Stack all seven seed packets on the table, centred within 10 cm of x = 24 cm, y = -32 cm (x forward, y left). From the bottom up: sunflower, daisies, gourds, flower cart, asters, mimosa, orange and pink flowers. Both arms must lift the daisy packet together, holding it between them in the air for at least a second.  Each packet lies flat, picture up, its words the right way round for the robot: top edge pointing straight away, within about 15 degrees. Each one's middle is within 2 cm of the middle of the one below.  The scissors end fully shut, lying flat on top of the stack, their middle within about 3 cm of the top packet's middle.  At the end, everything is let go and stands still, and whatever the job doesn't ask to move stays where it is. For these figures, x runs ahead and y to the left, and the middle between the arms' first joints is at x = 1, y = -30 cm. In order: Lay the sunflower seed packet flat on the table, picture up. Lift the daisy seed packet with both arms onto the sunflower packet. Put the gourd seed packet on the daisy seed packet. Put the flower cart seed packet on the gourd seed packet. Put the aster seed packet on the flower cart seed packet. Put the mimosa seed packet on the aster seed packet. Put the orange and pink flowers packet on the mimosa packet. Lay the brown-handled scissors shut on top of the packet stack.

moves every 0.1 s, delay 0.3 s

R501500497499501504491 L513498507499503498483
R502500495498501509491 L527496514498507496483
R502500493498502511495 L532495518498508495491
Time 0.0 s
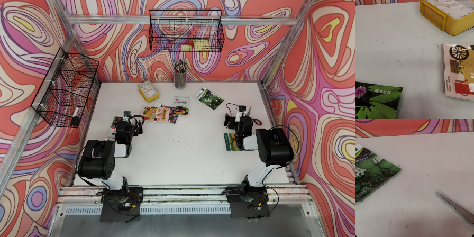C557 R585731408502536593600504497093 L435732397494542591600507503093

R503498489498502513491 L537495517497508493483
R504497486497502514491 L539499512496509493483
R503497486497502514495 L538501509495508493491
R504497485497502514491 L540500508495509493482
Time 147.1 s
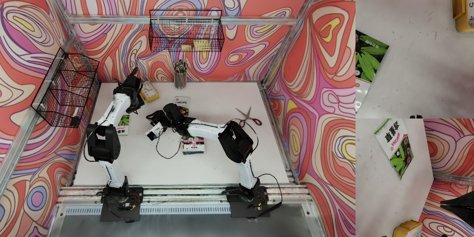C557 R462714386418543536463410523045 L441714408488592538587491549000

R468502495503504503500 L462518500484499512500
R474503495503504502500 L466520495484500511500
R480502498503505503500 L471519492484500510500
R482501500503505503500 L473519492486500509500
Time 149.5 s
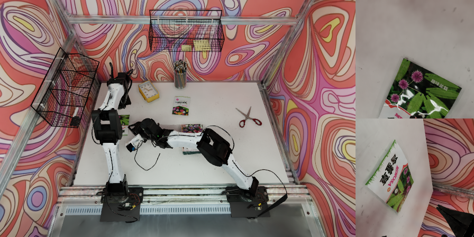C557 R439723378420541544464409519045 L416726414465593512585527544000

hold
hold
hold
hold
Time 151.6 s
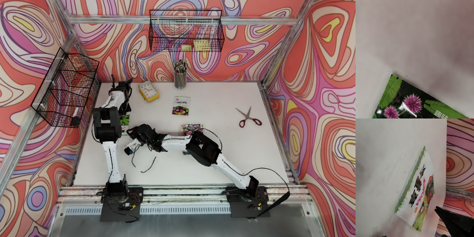C557 R432740381421542545463409520045 L413743414464593510584527546000

R496505502 L501511502
R498506501 L501508502
R500505500 L502507501
R501506500 L502507500
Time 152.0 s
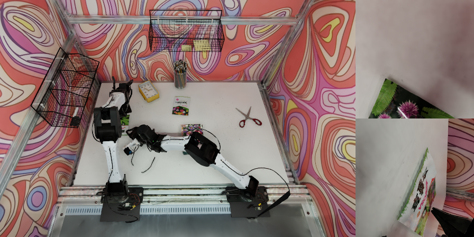C557 R431741382421541545464409519045 L413746414464593511584527547000

R501506500 L502507499
R501506500 L502507499
R502506500 L502506499
R502506500 L502506498
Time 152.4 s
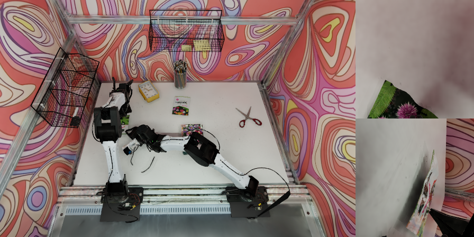C557 R431741382420540546465408519045 L413746414464593512584527547000

R502505499 L502506498
R502505499 L502506498
R502506499 L502505498
R502505499 L502505497
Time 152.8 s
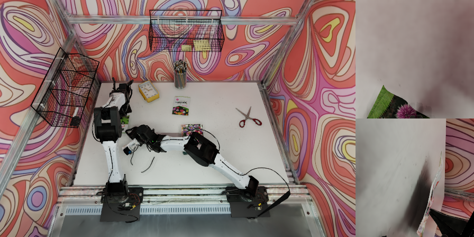C557 R430741382420539546465408519045 L412746415464592513585527546000

R502505499 L502505497
R502505499 L502505497
R502505499 L502505497
R502505499 L502505497
R502505499 L502505497
R502499499 L502505497
R502494499 L502505497
R496495502 L502505497
R491496506 L502505497
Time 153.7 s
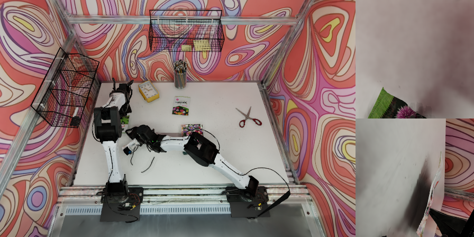C557 R430741382420539546466408519045 L412746415464592513585527546000

R482496511 L502505497
R476496514 L502505497
R476497515 L502501497
R478497514 L502497497
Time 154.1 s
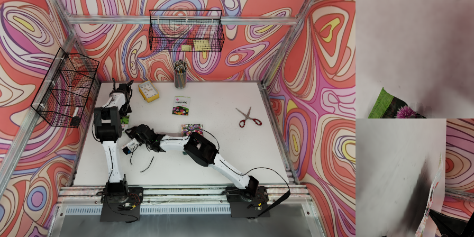C557 R429741383421540546465408519045 L412746415464592513585527546000

R487493510500500500491 L502490499
R496488506501500502491 L502483502
R502485503502500503460 L502474507
R502480502503500505464 L501466511
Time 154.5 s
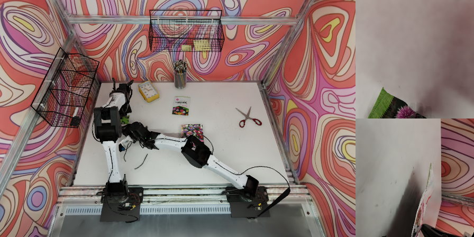C557 R420741387420538546466408519043 L412746415464592513585527546000

R500500500500500500486 L500500500500500500500
R500500500500500500500 L500500500
L500502497
L501494500
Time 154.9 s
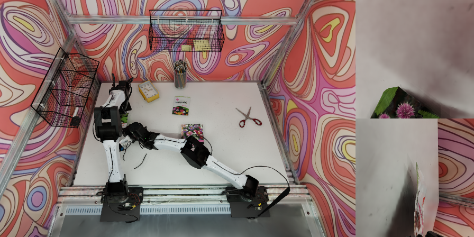C557 R419742388419535547469406517005 L413743417465593512585527545000

L502494500
L502494501
L502494500
L502487500
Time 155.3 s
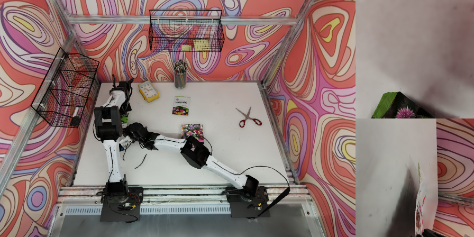C557 R419741388419535547470406517004 L412745416463592511585528545000

L501479500
R500497500 L501470501
R500493500 L499462503
R500490500 L498457505504500501500
R500486500 L497455503504500501500
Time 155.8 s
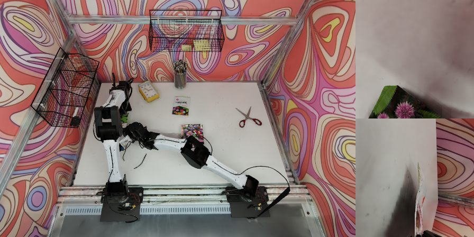C557 R419741388419535547469406517004 L413743415465593509585528544000

R510476504 L504462509508498498514
R519466508500499501497 L510467516513496494510
R526458510 L514472521516494492507
R532451510 L519471527519493490507
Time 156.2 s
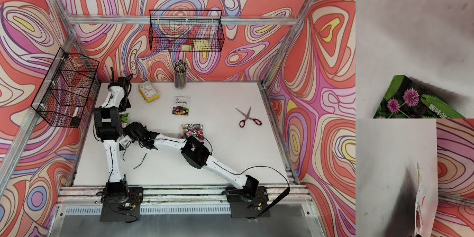C557 R419741388419536546468407517004 L414737416466594508586527543001

R536447512501500504497 L522468533521493489508
R534444511503500505497 L521466536522493489505
R534441508504500507497 L522466538523493489510
R533437505505499508497 L524467538522493488510
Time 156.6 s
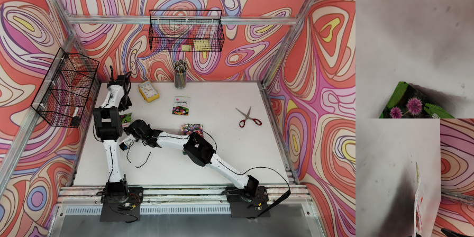C557 R427738388421542545463409519004 L417736418474596511586517548016

R531433502505498510497 L524468536521494488506
R531430502506498511497 L524465537521494487510
R533429502507498512497 L524466535521494487510
R533431500507498512497 L524466534520495487505
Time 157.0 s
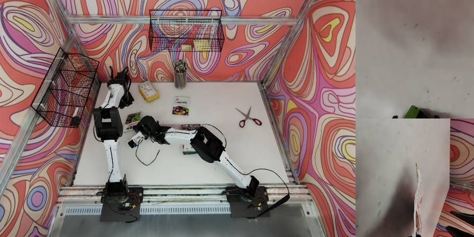C557 R440735389425548545458412523004 L423733425485596522583501555027

R534434500508498512497 L525465533521495487508
R535436500508498512497 L526462533521496486508
R535440499508498511497 L525461531521496486505
R536441499508498511497 L526458527521497485500
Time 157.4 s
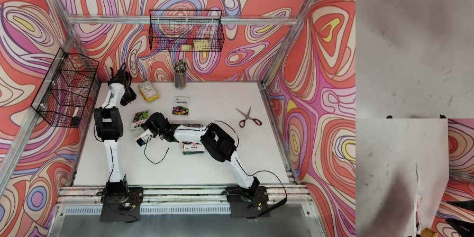C557 R452728388425549545458413524004 L429731431496595531579484559038

R537443498508498511497 L528455524521497484500
R536446497508498511497 L528448522522497484500
R537448498508498511498 L530439520524498483500
R538451498508498511498 L531433517525498483500
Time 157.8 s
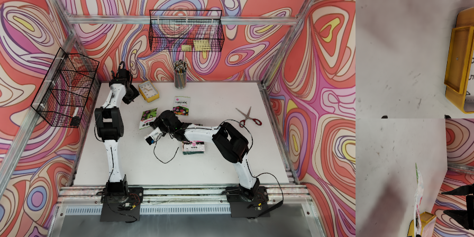C557 R466723387425549545458413525004 L435730436507591540574468560044

R537453497508497510498 L530434514524499483500
R538456497508497510498 L530434510523500483500
R538458497508497510498 L531435505523501482500
R535461496508497510498 L528437502521501483500
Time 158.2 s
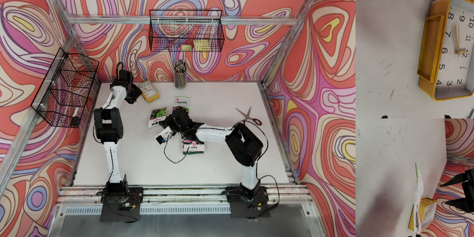C557 R479719386426548546459413526004 L442727437519585549566452558044

R536464496508496509498 L530435497521502482500
R537466495509496509498 L531432494522502481500
R533468495509496509498 L529435492521503483500
R534471494509496509498 L529433488521504483500
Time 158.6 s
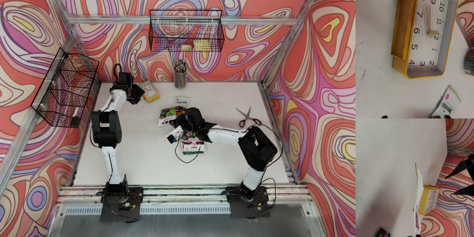C557 R493716385425548546460412527004 L449721435532577555556438554044

R534472493510495510498 L529433485521504482500
R529474493510495509498 L525438486519504485500
R529475492510495509498 L525437483519505484500
R526476491511495509498 L524438482519505485500
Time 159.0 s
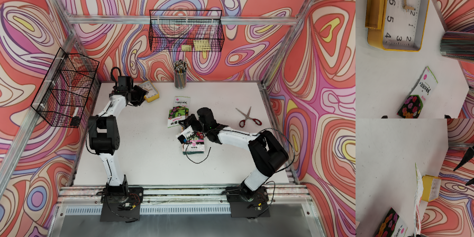C557 R505716384425547546461412527004 L457714429544567560546426549044

R526479490511496508498 L523442479518505485500
R522480490511497508498 L520445483517505488500
R515480491511496507498 L517449488516504491500
R512480492510497507498 L513454491514504493500
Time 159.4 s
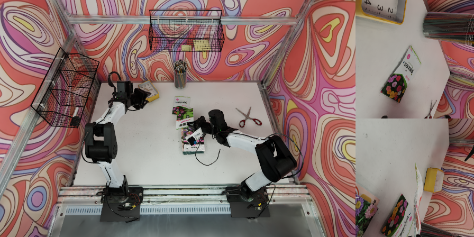C557 R517718383424546546463411527004 L462709421555557562536418544044

R510480494510497506498 L511458491513503494500
R508479495510497506498 L509460493513503495500
R506479495510498506498 L509461493513502496500
R506479496510498506498 L508461494513502497500
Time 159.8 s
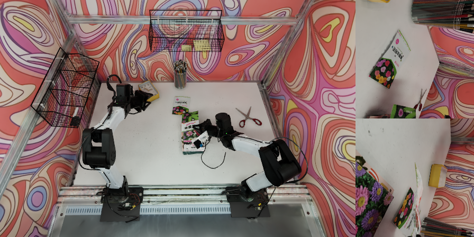C557 R523720380424545547464411527004 L466705416561550561531414540044

R506480496510498506498 L508461494513502497500
R506480497510498506498 L508461494513502497500
R505479497510498506498 L507462496513502497500
R502477498510498506498 L507463498513502497500
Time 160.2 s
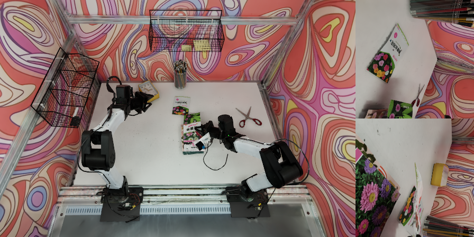C557 R525722379424545547465411528004 L467704413563549561529413540044

R500475499510498506498 L506464499513501498500
R499475500510498505498 L505464500513501498500
R499476499509498505498 L505464500513501498500
R500476499509498505498 L505464500513501498500
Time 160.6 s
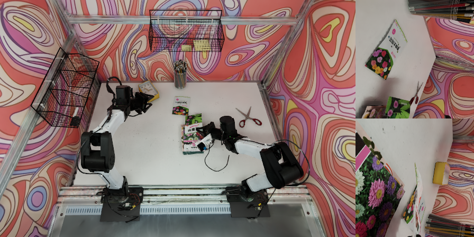C557 R527723378424544547465410528003 L468703412564548560528412539044

R500479500508498505498 L504467500512501499500
R499487500506498503498 L503478501508501499500
R499495500503499501498 L501491502504500499500
hold
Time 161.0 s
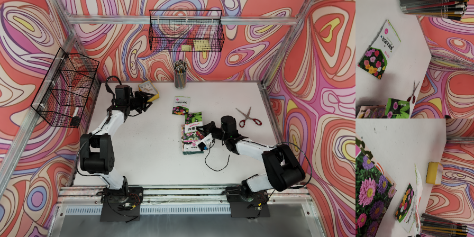C557 R527719378422540548467408523004 L468698412565543563527410534044

L500503501
L500504500
L500505500
L500504500
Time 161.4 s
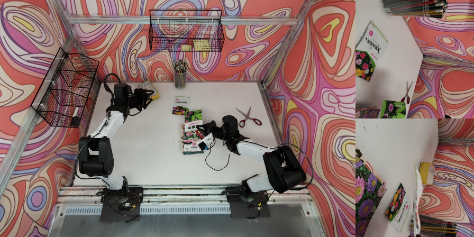C557 R527716378421536549469407519003 L469693412565538565526408528044

L500504500
L500504500
L500503500
L500503500
L499502501
L499502501
R501505490500501501498 L500503501
R502509480501502502498 L501504501499501501500
R503512472501502502498 L502506501
R500509471502502503498 L503507500
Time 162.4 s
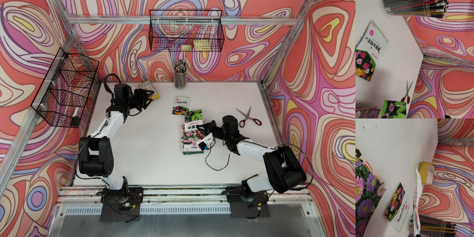C557 R527716378421536549469407519003 L469694412566538565526408528044

R499507475503502503498 L503507500
R499509479503501503498 L503508500501502501500
R498509488501501503498 L504510501
R498507496 L505510502
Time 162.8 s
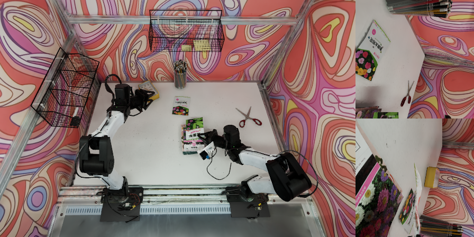C557 R528722367421537549469407519003 L470696412566539564526408529044

R497505502500501502498 L506509501502502501500
R498508502499501501498 L506508502503502501500
R498512501495501494518 L505508503503502501500
R499516500492501489518 L505510502503502501500
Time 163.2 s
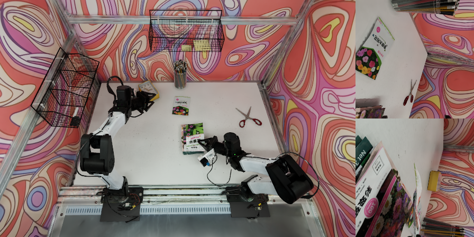C557 R529726362420536549470407519003 L471699412566541563527409531044

R499519500489500484523 L506511502503502501500
R500519502488500481511 L506511502503502501500
R511516495490500485505 L507511502503502501500
R522515486493500489500 L506511503503501501500
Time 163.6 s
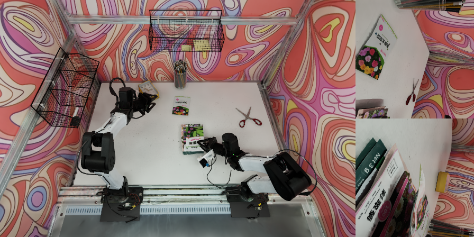C557 R529730362423542547465409523022 L473703412567541562527409530044

R532511478495500493500 L506512502503501501500
R537508475495500495500 L506512503503501501500
R531498475495499497500 L505512503503501501500
R524488475494497497500 L505511504503501501500
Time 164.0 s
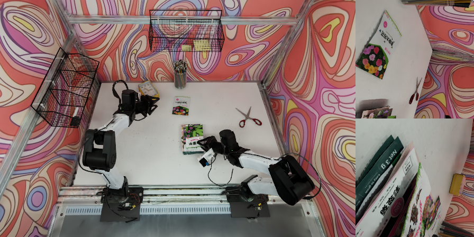C557 R531732361428553545455415527030 L475708411569541560528409530044

R510486492493497497490 L504510504503500501500
R499486510491499497490 L504508503503500501500
R491484527492501497494 L504507503503500501500
R493489522494501498500 L502504504503500501500
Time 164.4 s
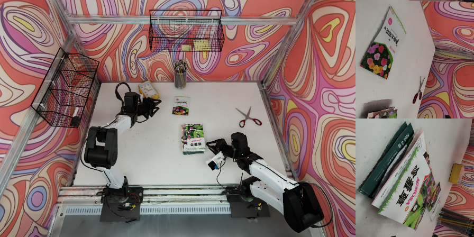C557 R541727357430553549454415526028 L477712411570541559529409530044

R493488525496503499489 L501504504503500501500
R493486531497504499490 L501506503
R490485540497505499495 L502508502
R493487533498505500500 L502507502
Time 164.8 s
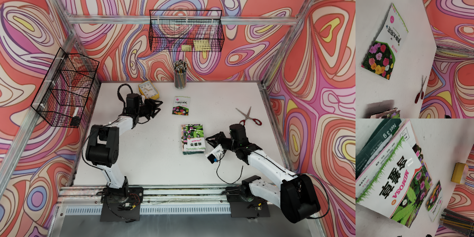C557 R540723363432557545452418531017 L479715411570540559529409529044

R492489533498505500491 L502506503
R491491536498505500491 L501505503
R488489545498506499500 L502507503501500501500
R491490536499505500500 L501506502
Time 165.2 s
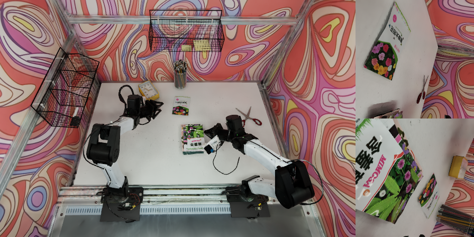C557 R537719372434559546452419534005 L479717411571540558529409528044

R492493537499506500500 L501506502
R491497539498506500500 L501504503
R488499547498506499500 L502506502
R491498538499505500500 L502506502
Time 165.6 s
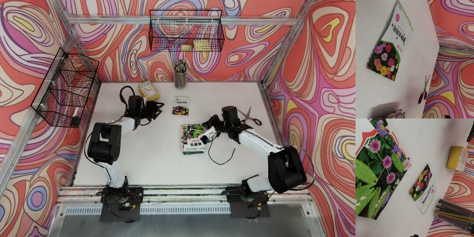C557 R534717384436560548452420536000 L480719411571541558529409528044

R491500537500506500500 L501506502
R490503538499506500500 L501505503502500501500
R487505547499506500500 L501505503
R489503538499505500500 L501505502
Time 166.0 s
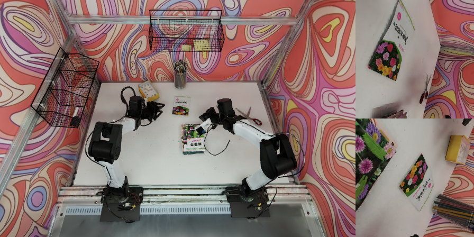C557 R532717395439561550453421539000 L481721411571541557530409528044

R489506537500505500500 L501504501
R488509538499506500500 L501504502
R486513543499506500500 L500505502501500501500
R488513536499505500500 L500505502
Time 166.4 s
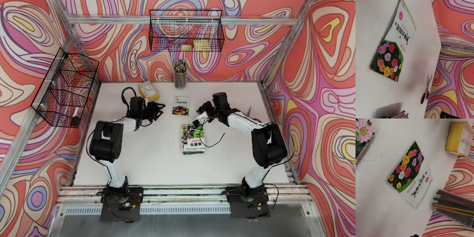C557 R529719406442562552454422542000 L482722411571541557530409528044

R489512530499504500500 L500504502
R490511526500504501500 L500502502
R490511525500504501500 L500502502
R490512521499503501500 L500502502
